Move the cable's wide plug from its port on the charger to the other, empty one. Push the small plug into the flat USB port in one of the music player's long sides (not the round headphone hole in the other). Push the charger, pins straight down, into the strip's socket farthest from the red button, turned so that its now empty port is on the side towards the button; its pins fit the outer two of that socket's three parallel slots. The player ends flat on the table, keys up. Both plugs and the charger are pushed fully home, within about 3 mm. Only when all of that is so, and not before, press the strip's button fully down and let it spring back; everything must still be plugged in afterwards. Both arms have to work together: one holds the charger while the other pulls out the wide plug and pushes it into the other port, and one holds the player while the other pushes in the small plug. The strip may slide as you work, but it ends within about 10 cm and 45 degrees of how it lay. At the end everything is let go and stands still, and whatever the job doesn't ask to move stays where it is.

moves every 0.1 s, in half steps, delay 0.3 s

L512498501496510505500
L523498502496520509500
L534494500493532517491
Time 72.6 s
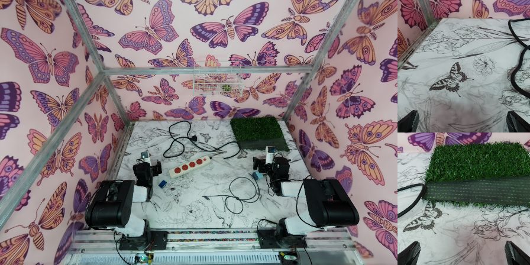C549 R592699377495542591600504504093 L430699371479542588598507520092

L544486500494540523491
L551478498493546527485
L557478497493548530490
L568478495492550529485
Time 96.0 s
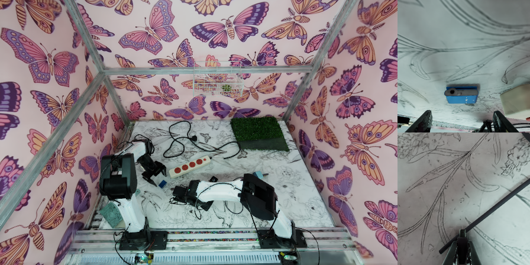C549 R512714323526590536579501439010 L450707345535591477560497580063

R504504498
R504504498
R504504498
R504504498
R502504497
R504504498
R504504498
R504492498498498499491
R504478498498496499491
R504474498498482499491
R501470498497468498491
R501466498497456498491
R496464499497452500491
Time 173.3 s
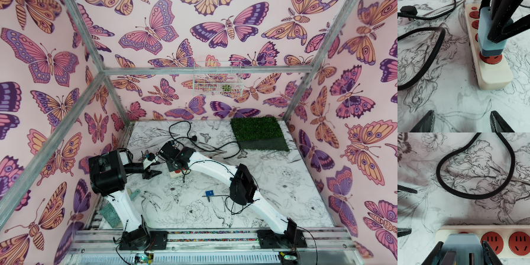C549 R471695365476584548592503540041 L447706365582550527531500405057

R497490500
R497490500
R497492500
R497492500
R497494500
R497496500
hold
R498498499500500503490
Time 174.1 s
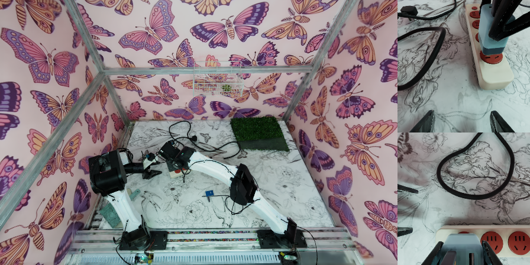C549 R471695365476584548592504540041 L447706365582550527531500405057

R500500497502500504490
R501504496
R500508497
R494514501
R496520502
R497522500
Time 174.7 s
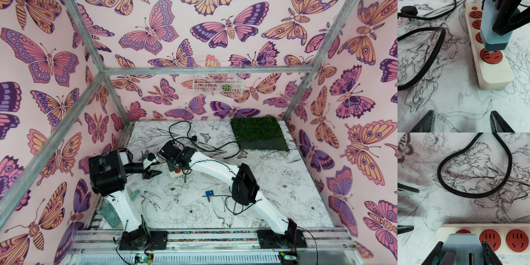C549 R472693364475584549591504540041 L447706365582550527531500405057

R498524499
R498524499
R497524500
R497522500
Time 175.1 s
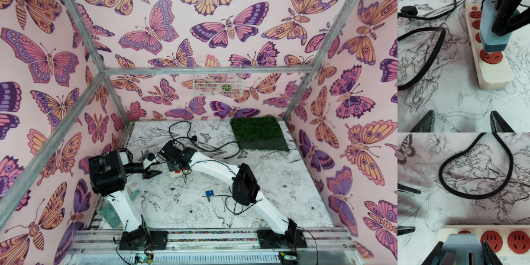C549 R471693364474583549591505540041 L447706365582550527531500405057

R497518500
R498518499
R498520499
R500520500
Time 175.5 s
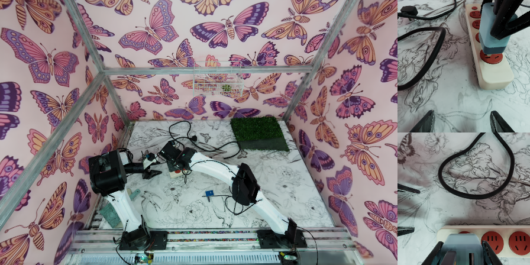C549 R471694364474583549591505540041 L447706365582550527531500405057

R500516500
R500512500
R500508500
R500508500
R501510498
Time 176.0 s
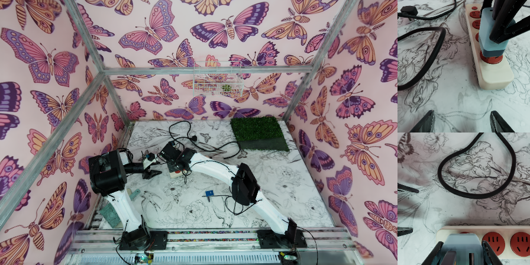C549 R471695364474583549591505540041 L447706365582550527531500405057

R500508500
R500506500
R502506501
R502506501
R502506501
R502506501
R500506500
R500506500
R500506500
R502506501
R500504500
R500506500
R502504501
R502504501
R500504500
hold
R503504500
R506504499
R510504500
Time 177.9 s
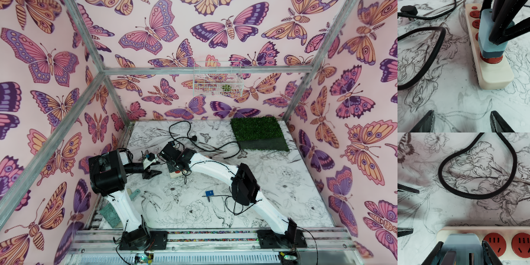C549 R471696364473583549591505540041 L447707365582550527531500405057

R513504499
R513504499
R516504499
R514504498
R512504497
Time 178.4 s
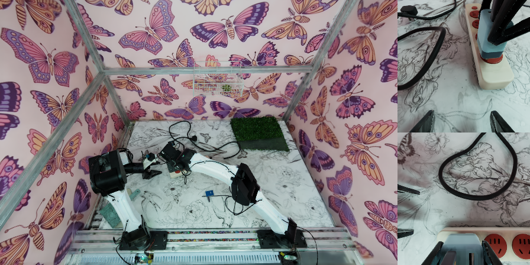C549 R470696365473582550591506540041 L447707365582550527531500405057

R510504497
R508504499
R507504497
R508504499
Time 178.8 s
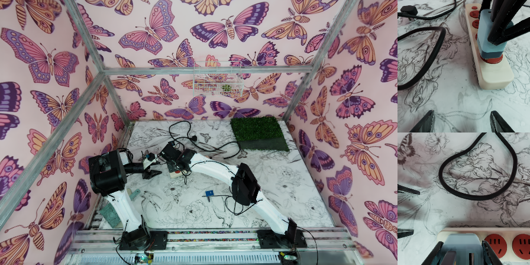C549 R470696365473582550591506540041 L447707365582550527531500405057

R508504499
R508504499
R508504499
R508504496
R508504496
R506504495
R506504495
R506504495
R507504497
R507504497
R506504495
R504504495
R504502495
hold
R509502494
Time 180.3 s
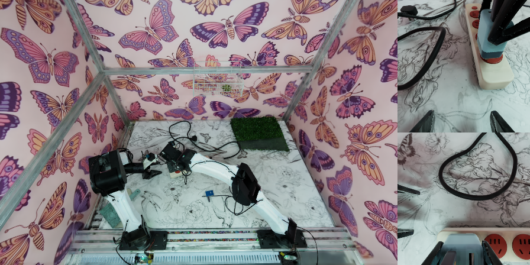C549 R470696365473582550591506540041 L447707365582550527531500405057

R514502491
R509502491
R498500496
R481486509504502508490
R478484514504502508490
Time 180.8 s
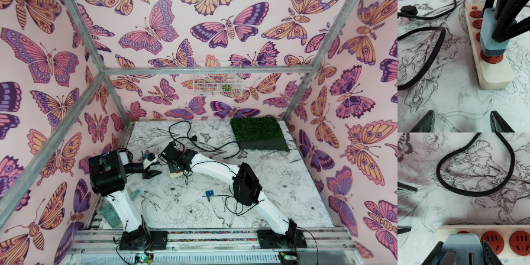C549 R473697363475584549591504540041 L447707365582550527531500405057

R478482516506502509490
R478484521506502509490
R478484524506502512490
R478482524508502513490
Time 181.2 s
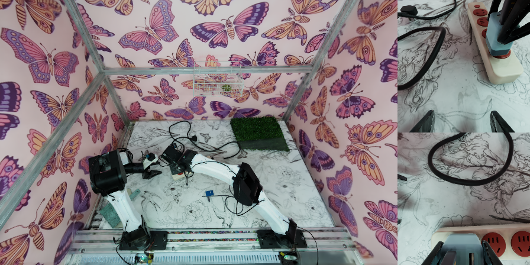C549 R475698362477586547591502541041 L447707365582550527531500405057

R480484520508502513490
R483484520508502513490
R483484517508502513490
R485484514508502513490
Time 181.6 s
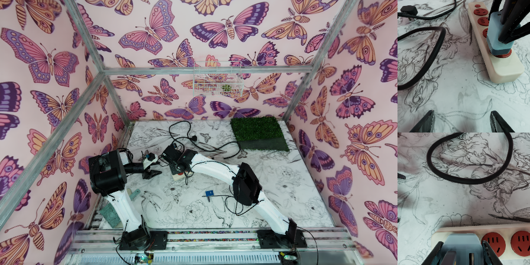C549 R475698362478586546591501541041 L447707365582550527531500405057

R482484512506502512490
R481484509506502512490
R479482512507502510490
R477484515507502510490
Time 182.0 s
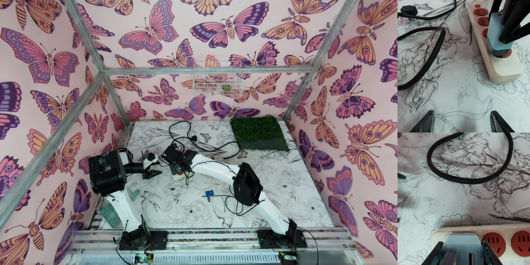C549 R475698362477585547591502541041 L447707365582550527531500405057

R477482518507502510490
R477482518507502510490
R477482515507502510490
R475482517507502510490
R475482517507502510490
R477484518506502512490
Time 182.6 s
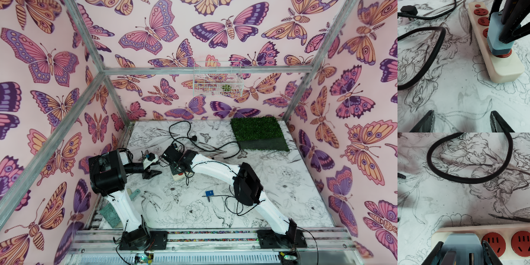C549 R475698362477586547591502541041 L447707365582550527531500405057

R479484515507502510490
R482486512506502509490
R482488512506500509490
R487490511504500508490
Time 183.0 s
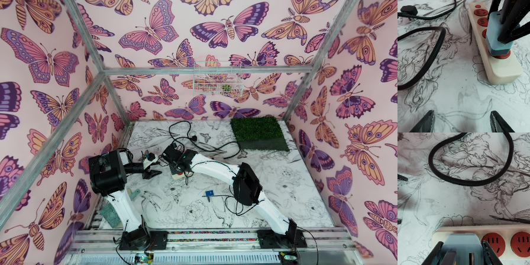C549 R475698362477585547591502541041 L447707365582550527531500405057

R494494505
hold
hold
R504502498
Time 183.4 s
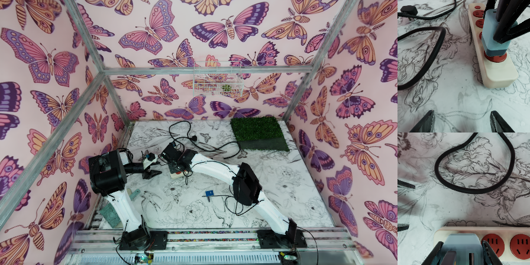C549 R472696364474583549591505541041 L447707365582550527531500405057

R505504496
R505504496
R505504496
R505504496
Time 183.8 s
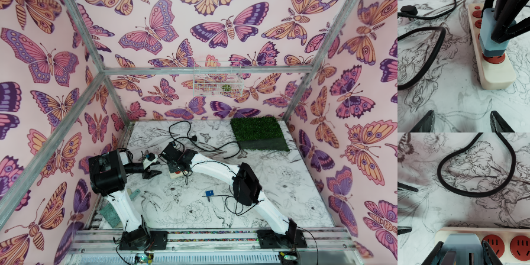C549 R472696364473582550591506541041 L447707365582550527531500405057

R504500498
R501496498
R501496498
R501496498
R501496498
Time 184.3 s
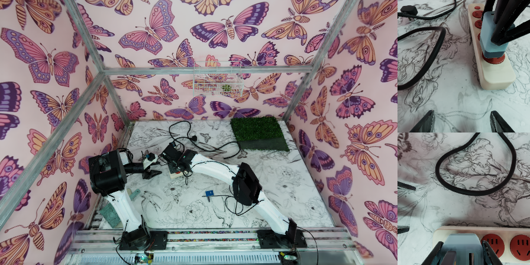C549 R472697364473583549591505540041 L447707365582550527531500405057

R501496498
R501496498
R501502498
R501508498
R505518496498500496490
R509528494497500493490
R517546490494500488490
R523564485490500483490
R526570482488500482490
R531584478486500478490
R533590475485498477490
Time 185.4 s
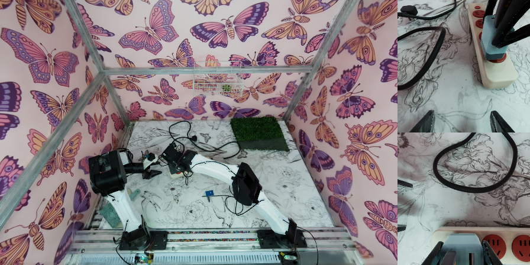C549 R472698363474584548591505541041 L447707365582550527531500405057

R537594473484498474490
R537594473484498474490
R537594473484498474490
R537594473484500474490
R537594473484500474490
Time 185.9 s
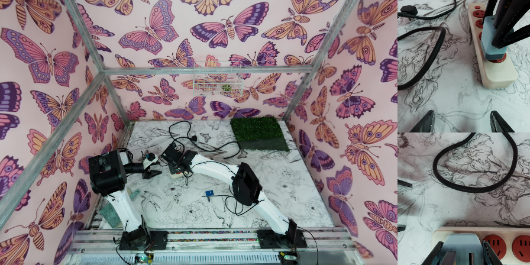C549 R472698363474583549591505541041 L447707365582550527531500405057

R523562485490500483490
R510532497497500493490
R503518500500500497490
R496504502502500501490
R496506502
R496506502
R496506502
R496506502
R496506502
R496506502
R496506502
R497506500
R497508500
R498508499
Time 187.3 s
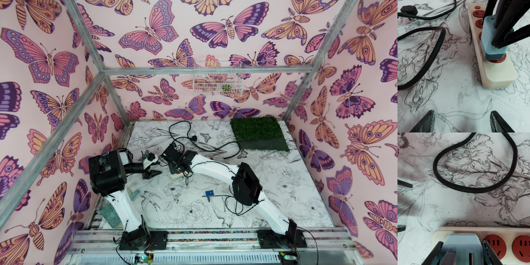C549 R472698363474583549591505541041 L447707365582550527531500405057

R500508500
R501508498
R501508498
R502508497
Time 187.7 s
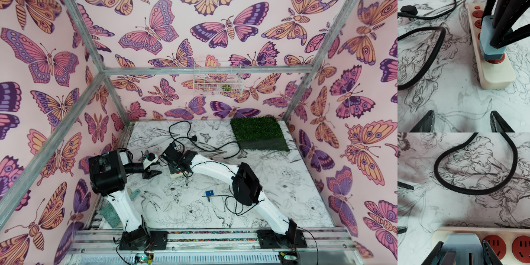C549 R472698364473583549591505540041 L447707365582550527531500405057

R504508498
R509518494496500495490
R514528491493500490490
R525550483490500483490
R533572475485498477490
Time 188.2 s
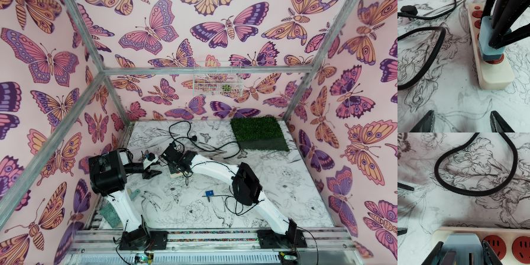C549 R472698364473582550591506540041 L447707365582550527531500405057

R540588469481498472490
R547602465478498469490
R551608463477498466490
R554614463476498465490
R551610463476498465490
R551610463475498467490
R551610463475498467490
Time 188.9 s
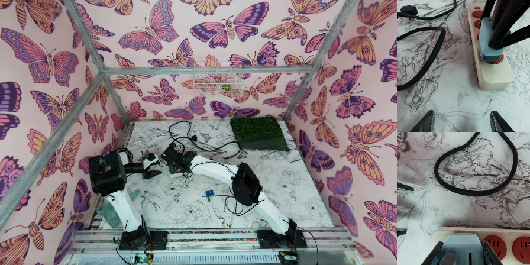C549 R472699364473582551591505540041 L447707365582550527531500405057

R551610463475498467490
R535574476484498478490
R517538490491500489490
R509520494495500494490
R504504498497500498490
R502506497
R502506497
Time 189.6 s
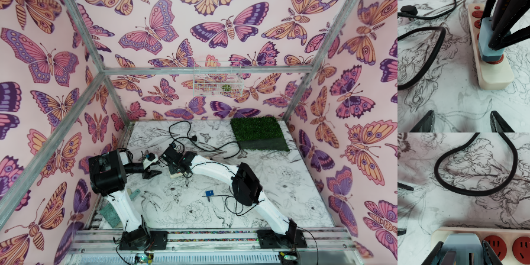C549 R472699364473582551591505540041 L447707365582550527531500405057

R502506497
R502506497
R502506497
R502506497
R502506497
R502506497
R504508498
R502508497
R502508497
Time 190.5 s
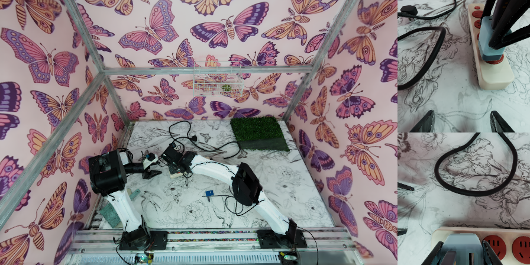C549 R472698364473582551591505540041 L447707365582550527531500405057

R502508497
R504508498
R504508498
R504508498
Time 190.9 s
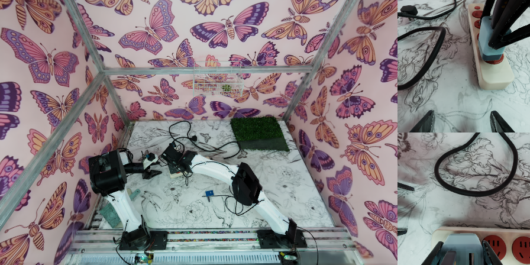C549 R472698364473582550591505541041 L447707365582550527531500405057

R502508497
R502508497
R510522493496500492490
R520534490494500488490
R528558481488500482490
R539584474483500475490
R545598468480498470490
R551612463477498466490
R555620461476498465490
R559626456474498461490
R561626457475498462490
R559624456475498462490
R559624459474498464490
R559622456473498463490
R561616457471498464490
R558616458471498464490
R559616456471498464490
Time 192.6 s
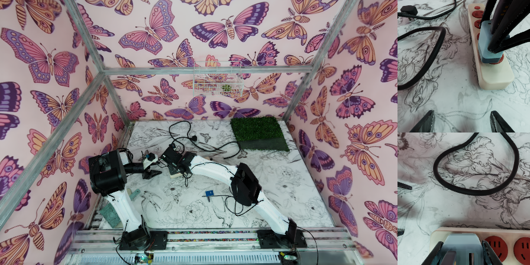C549 R472700364474582551591504541041 L447707365582550527531500405057

R540578472479500478490
R521538488490500490490
R511516495494500495490
R502496501498500503490
R500496500
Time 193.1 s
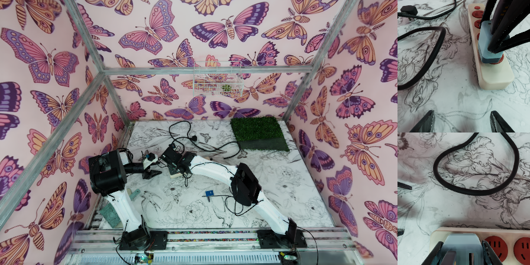C549 R472700364474582551591504541041 L447707365582550527531500405057

hold
R504500498
R504500498
R504500498
R504500498
R504500498
R504500498
R504500498497500500514
R504500498497502500514
R504500498497502500513
R501488506
R496474509505500506500
R492472511507500507500
R495456504507500507500
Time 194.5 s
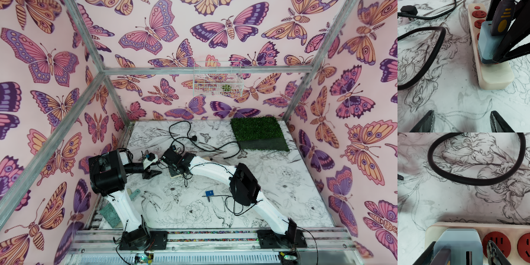C549 R473703362476585547591503541053 L447707365582550527531500405057

R496440499507500507500
R501420491505500506500
R505400486505500506500
R507380483506500509500
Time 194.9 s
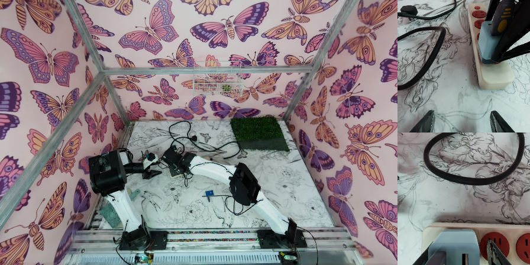C549 R473704363477585547592503540053 L447707365582550527531500405057

R507368480507500510500
R520368500510502510500
R533376519513504509500
R551404542513508507483
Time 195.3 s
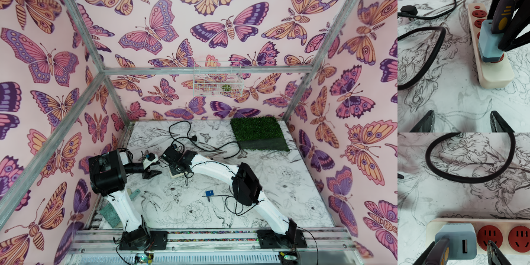C549 R475698361477586547592503540053 L447707365582550527531500405057

R564430561512510504483
R568452566512510501491
R567480558508510499481
R558496547508508499481
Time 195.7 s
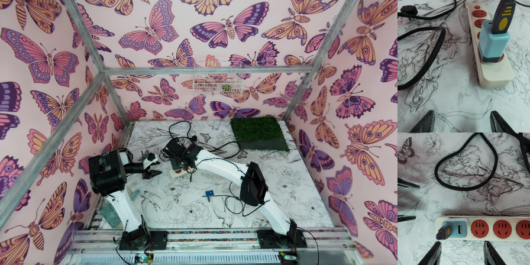C549 R479685363475583549592506538041 L447707365582550527531500405057

R551500539509506501490
R550498534508506503482
R550496529506506505482
R549492528508506506495
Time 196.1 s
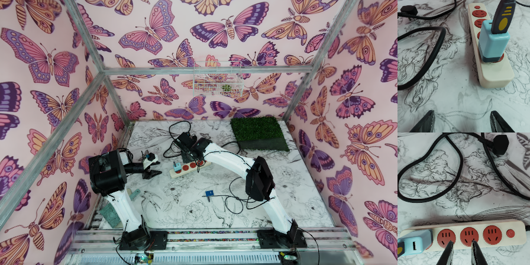C549 R492689372483585550595502530019 L447707365582550527531500405057

R548494522507506507500
R541492515507504507500
R533488512507502507500
R523484512507500507500
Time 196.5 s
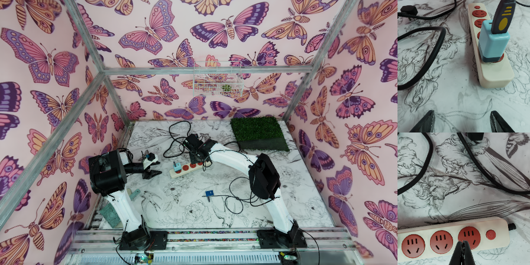C549 R503697375489587548597499525000 L447707365582550527531500405057

R513476512509500509500
R505478511509498509500
R499480509509498509500
R494480508509496509500
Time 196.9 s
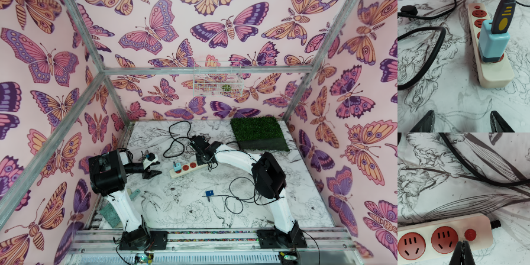C549 R511702376491588547598498521000 L447707365582550527531500405057

R494480508509496509500
R493480510509496509500
R494480508507498507500
R493478510508498506500
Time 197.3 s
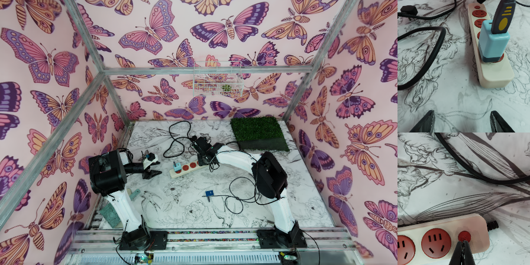C549 R512705376491588547598499521000 L447707365582550527531500405057

R493474510508498506500
R494474508508498506500
R495476506506498505500
R495476506506498505500
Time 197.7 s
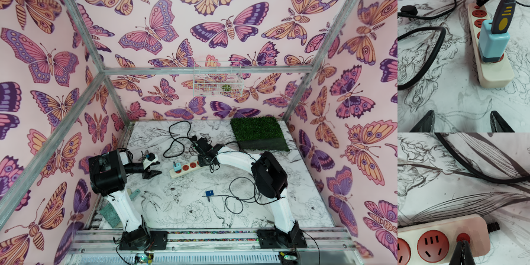C549 R512706376490588547598500521000 L447707365582550527531500405057

R496476505506498505500
R496476505506498505500
R496476505505498504500
R494478505505498504500
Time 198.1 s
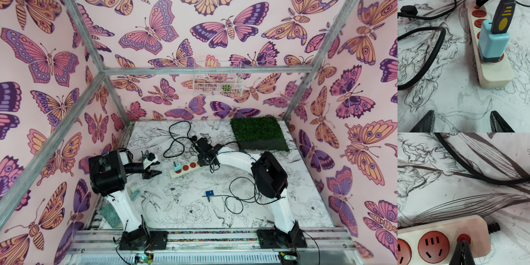C549 R512706376490587548598500520000 L447707365582550527531500405057

R496482505
R495488504
R496494502
hold
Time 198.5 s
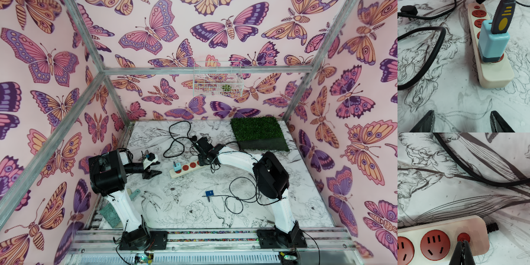C549 R512704376489586549598501521000 L447707365582550527531500405057

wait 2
R499502504
R501508508
R501514508
R501522506
R500528500
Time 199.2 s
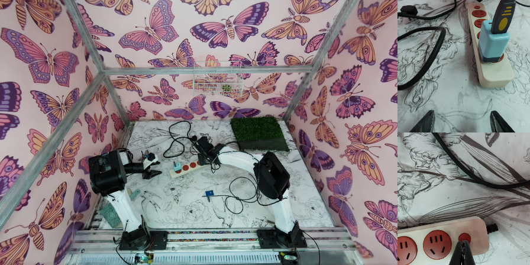C549 R512703377488586550598501522000 L447707365582550527531500405057

R501536498
R505542494495500496500
R506546492494500495500
R510548490493500493500
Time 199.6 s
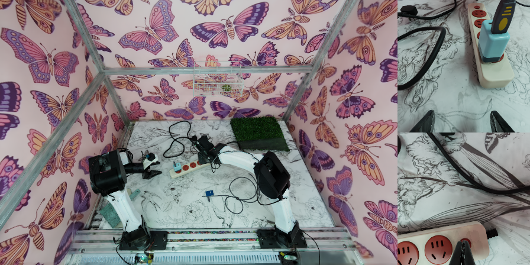C549 R511703379486584552598503521000 L447707365582550527531500405057

R511552488491498491500
R513556485490500490500
R516560482488500489500
R515558483488500489500
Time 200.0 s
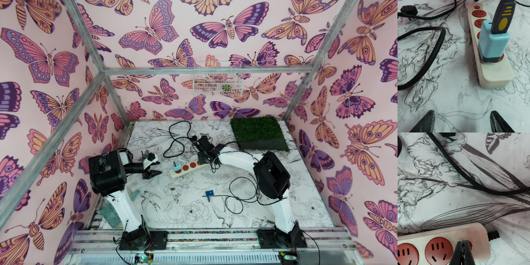C549 R511703379486584552598503521000 L447707365582550527531500405057

R515556483488500489500
R513554485488500489500
R513554485488500489500
R513554485488500489500
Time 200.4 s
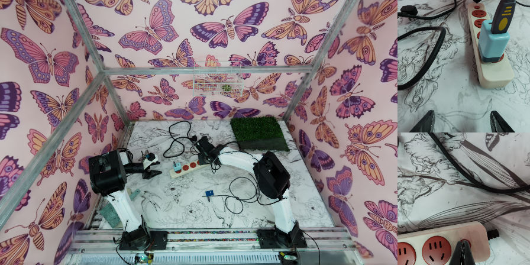C549 R512704378486584552598503522000 L447707365582550527531500405057

R513554485490500490500
R512546487490500490500
R511534488493500493500
R511534488493500493500
R511532488493500493500
R511532488493500493500
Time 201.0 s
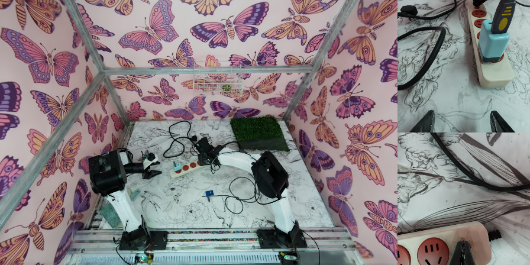C549 R512706378487585551598502522000 L447707365582550527531500405057

R507504493495500496500
R503474500498500499500
R503446492498500499540
R504420488498500499540
R506392482500500503540
R505366479504500505540
R501376486507500507540
R494398491509500511525
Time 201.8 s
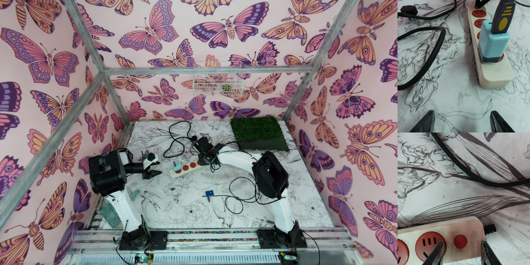C549 R513705377491587548598499522043 L447707365582550527531500405057

R493432493509500509509
R495452494505502506500
R492454497507502507500
R490452500509502509500
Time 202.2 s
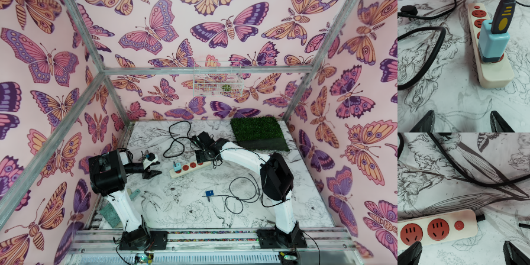C549 R514694375490588547598499522090 L447707365582550527531500405057

R490452503509502509500
R491456506509502509500
R495470506507502507500
R499490504
